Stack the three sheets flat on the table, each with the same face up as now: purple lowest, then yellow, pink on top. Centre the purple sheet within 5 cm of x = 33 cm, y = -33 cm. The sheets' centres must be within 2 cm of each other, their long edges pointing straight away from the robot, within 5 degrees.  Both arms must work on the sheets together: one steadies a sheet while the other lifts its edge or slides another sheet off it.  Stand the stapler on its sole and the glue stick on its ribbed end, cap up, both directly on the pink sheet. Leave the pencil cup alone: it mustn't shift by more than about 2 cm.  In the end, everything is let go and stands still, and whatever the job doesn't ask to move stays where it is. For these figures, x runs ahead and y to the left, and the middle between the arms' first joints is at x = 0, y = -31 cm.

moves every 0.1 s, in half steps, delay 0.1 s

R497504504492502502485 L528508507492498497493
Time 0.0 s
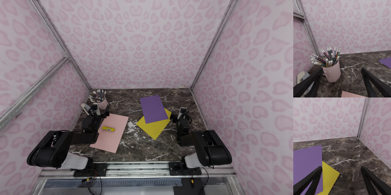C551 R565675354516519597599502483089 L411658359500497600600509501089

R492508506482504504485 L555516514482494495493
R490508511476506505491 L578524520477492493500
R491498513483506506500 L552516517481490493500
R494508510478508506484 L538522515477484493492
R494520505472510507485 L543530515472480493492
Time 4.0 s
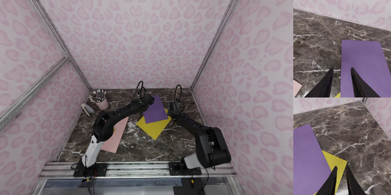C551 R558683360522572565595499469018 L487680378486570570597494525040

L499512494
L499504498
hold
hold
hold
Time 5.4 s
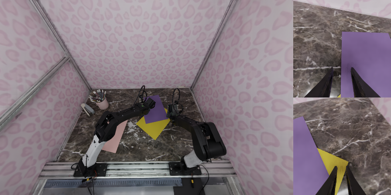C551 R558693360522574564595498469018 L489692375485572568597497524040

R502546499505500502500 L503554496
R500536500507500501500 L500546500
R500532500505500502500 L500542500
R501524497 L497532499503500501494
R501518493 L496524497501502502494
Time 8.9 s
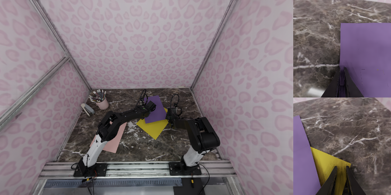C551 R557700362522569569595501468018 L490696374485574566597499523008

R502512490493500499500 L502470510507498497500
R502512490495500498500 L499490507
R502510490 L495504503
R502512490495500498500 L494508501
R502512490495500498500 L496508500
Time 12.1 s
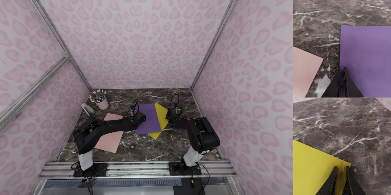C551 R557700362522569569595501468018 L472695348490572568599501513008

R502512490 L496490453504516489500
R502512490495500498500 L499490461504516489500
R500512491495500498500 L507486468506514488500
R502512490495500498500 L504492467504514489500
R502512490495500498500 L504498471502512490500
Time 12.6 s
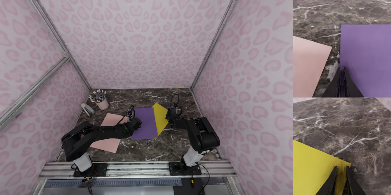C551 R557700362522569569595501468018 L467698340494572569600500508008

R491484495493502499500 L513492485502510490500
R479456503493506499500 L516488492502508490500
R476444505495506498500 L520484495503508492500
R452440521500512500500 L518484496501508493500
R435434544510516502500 L517484494501508493500
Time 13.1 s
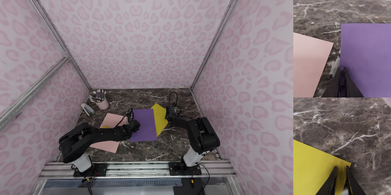C551 R555699358526576559594494467018 L466699338497571570600499506008

R418428566516522501500 L515486495499508494500
R439428571526522503500 L513486496499506494500
R441420577530526503510 L510492498
R439414582533528504510 L504498498
R420406598536530505506
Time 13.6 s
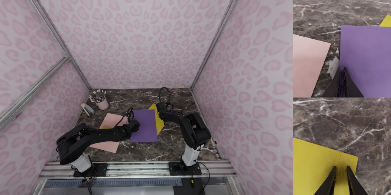C551 R543698361534580550591486460027 L468697337501572570600496503008

R433410587538524506500
R437412581537526504507
R438414578535528503507
R423412590536530505500
R431416579537524507500
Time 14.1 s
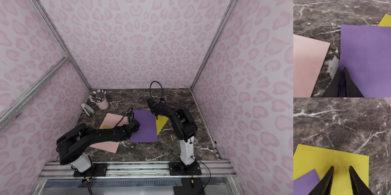C551 R530694370542578547585484451033 L468697337501572570600496503008

R445418566534522506507
R456424561533522504507
R453424564534520506500
R452428563535516508500
R458430556533514509500
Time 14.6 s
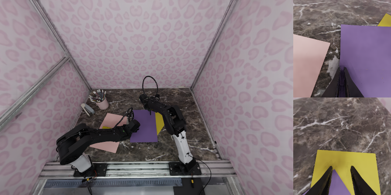C551 R523691374547577543580482443040 L468697337501572570600496503008

R462430556535512508500
R462432556535510508500
R462434556535510508500
R462434556535508508500
R462434556536508510500
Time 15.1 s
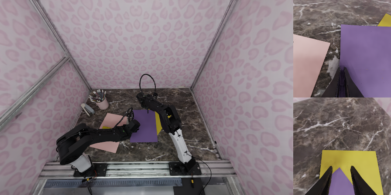C551 R519690376551576540577481439040 L468697337501572570600496503008

R468436553536506510500
R471438551536506510500
R473440550536504510500
R473440550536504511500
R471440551536502511500
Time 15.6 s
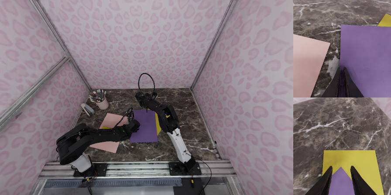C551 R518689376553575539576479438040 L468697337501572570600496503008

R472440553536502511500
R472446549535502512500
R477458540528502511500
R484472527520502510500
R488478521513500509500
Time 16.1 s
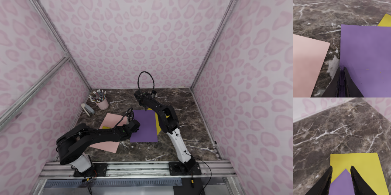C551 R516684381552572547575488435040 L468697337501572570600496503008

R493484512510500506500
R494486507504500505500
R499488503
R500490500
R501492497
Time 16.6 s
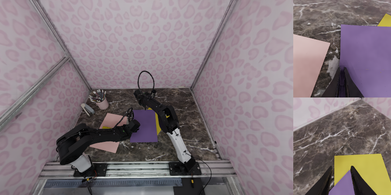C551 R515683383550571550576492435040 L468697337501572570600496503008

R501494497
R501494497
R502496499
hold
hold
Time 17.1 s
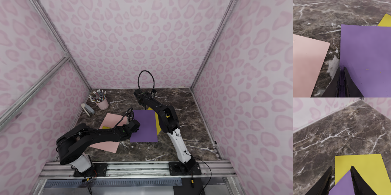C551 R515682383550571550576493435040 L468697337501572570600496503008

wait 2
R491530500500496500500
R482558500500494500500
R478578500497492499500
R473588499497490499500
R476574500497490499500
R483580497494492496500
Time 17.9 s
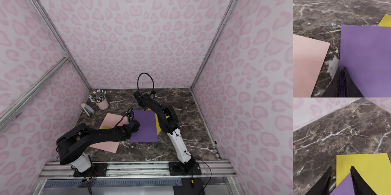C551 R512688384547570553577496436040 L468697337501572570600496503008

R487582495494494496500
R490588494491494495500
R493596490488494494500
R495596489488494493500
R497592488488496493500
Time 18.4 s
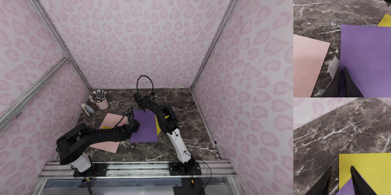C551 R511692385546570555578499437040 L468697337501572570600496503008

R497586488488496493500
R498576486489496492494
R499570485489496492494
R499564485490496494489
R500562487489496492489
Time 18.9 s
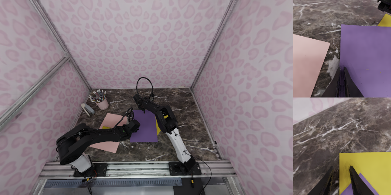C551 R511695385546570555578498437031 L468697337501572570600496503008

R502560486488496493489
R500554487490496494489
R501538488491496495489
R499522494495498498490
R500522491494500501492
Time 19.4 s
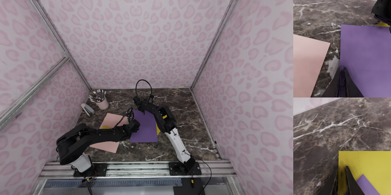C551 R510700384547569555579496438011 L468697337501572570600496503008

R502522490492500502494
R504520489491500500495
R504520489493500499495
R505518491493500499495
R505506491493500499504
R505494491493500499500
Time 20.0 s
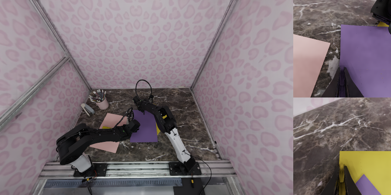C551 R510700385547569555579496438008 L468697337501572570600496503008

R505494491493500499500
R505494491493500499500
R505496491493500499500
R505494491493500499500
R503496492
R502496495
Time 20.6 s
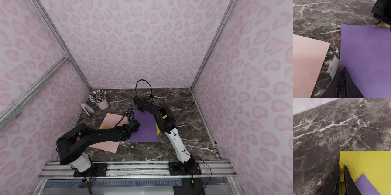C551 R510700384547570554579494439008 L468697337501572570600496503008

R501496497
hold
hold
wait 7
R520498499501488502500
R539498499501474502500
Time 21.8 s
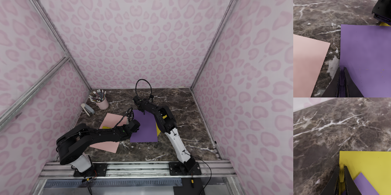C551 R511700383547570553579493439008 L468697337501572570600496503008

R553498495500462500500
R560498500500456500500
R556498502502454499500
R555498498503454496500
R547500491504454494500
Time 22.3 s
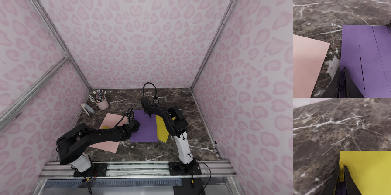C551 R519699379528573562592498461008 L468697337502571570600495503008

R545500483504454489500
R543500475503458488500 L496504495
R542500471502462486500 L496504495
R540500472501470484500 L492504497
R537500476499476485500 L491504500
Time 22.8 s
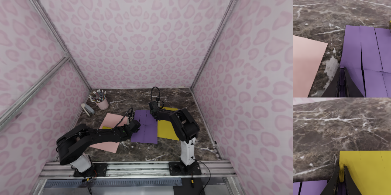C551 R523699374508572569599502487008 L470697337504571570600494501008

R538500477499482485500 L491502500
R538500477499486485500 L492502502
R537500476500488482500 L492502502
R539500475500490482500 L494500501
R540500477500490482500 L495500503
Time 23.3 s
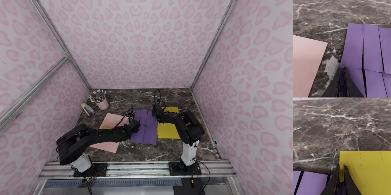C551 R523699371499571570600502500008 L469697336503572569600495500008

R540500481499496483500 L495498504
R540500486499500483500 L497496504
R539500488500504482500 L497498504
R540498490500506482500 L498496505
R538498491500506482500 L497496504
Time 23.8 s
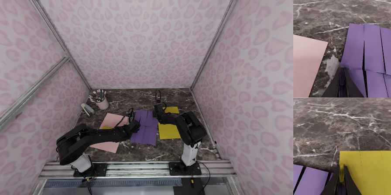C551 R524699370495571570600502504008 L469697336503572569600495500008

R538498491500506482500 L497496504
R536498492499508485500 L497498504
R535500494500508487500 L497498504
R532500498501510488500 L497498504
R527500501500510491500 L497498504
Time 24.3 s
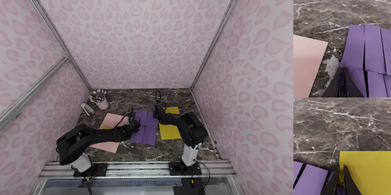C551 R525699368496572570600499507008 L469697336503572569600495500008

R524500504501510493500 L497498504
R521500503501508493500 L497498504
R518500505502508495500 L496498502
R515500504501506497500 L496500502
R511500504 L494502501
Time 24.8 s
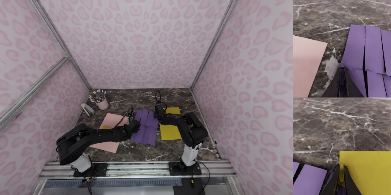C551 R527699368500572570600496504008 L470697337504571570600494501008

R509500505 L493502499
R506500504 L493504499
R506498504 L493504499
R506498504 L493504499
R506500504 L493504499
R506500504 L493504499
R506498504 L493504499
R506498504 L495504498
R506498504 L495504498
R506500504 L495504498
R504498505 L495504498
R506498504 L495504498
R506498504 L503504501499506503500
R504500505 L511504504499512503500
R504498505 L517504507501520502500
R506498504 L524504509501524502500
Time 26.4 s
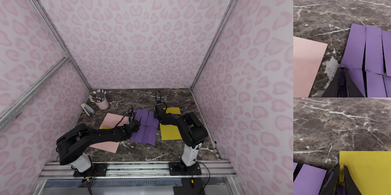C551 R527699368501572570600495504008 L470696338504571571600495499008

R506500504 L530506508498526501500
R504498505 L537506504496528497500
R504498505 L537508502496528495500
R504498505 L543508502495528494500
R504498505 L547510500495530494500
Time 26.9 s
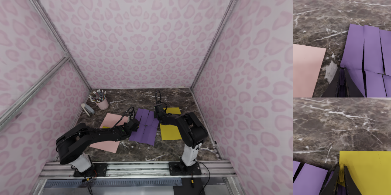C551 R528699368501572570600495503008 L470696340507570571600498492008

R502498504 L548510499495530494500
R502498504 L545510496495526494500
R500498504 L543510493495524494500
R500498504 L542510491494522492500
R500498504 L540510492494520492500
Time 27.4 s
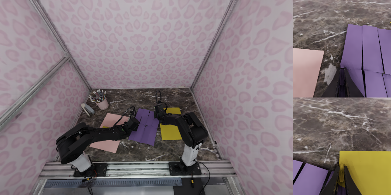C551 R528699368502572570600495503008 L471696341509570571599499488008

R500498504 L540510492494520492500
R497498504 L538508491494518492500
R497498504 L531504492494514492500
R495498503 L528500493495512494500
R493498503 L522500494497508493500
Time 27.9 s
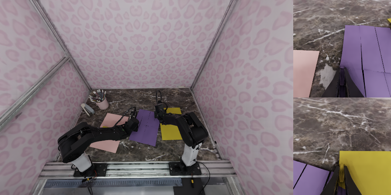C551 R529699368503572569600494502008 L474698340514571569598498482008

R493498503 L518498496497506495500
R491498504 L514496498498504496500
R490498502 L510496498
R490498502 L508498498
R488498503 L505498497
